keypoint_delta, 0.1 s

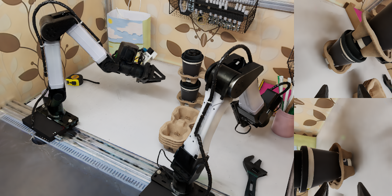R 357 687 932, -19 41 89, 40 87 -31, 35. L 60 627 1059, 91 40 12, 38 -66 -65, 35. Camera 763, 0 57 82, 100 0 0

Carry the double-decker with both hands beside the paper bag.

R500500500501504499498496502 L509521503501493522501500496
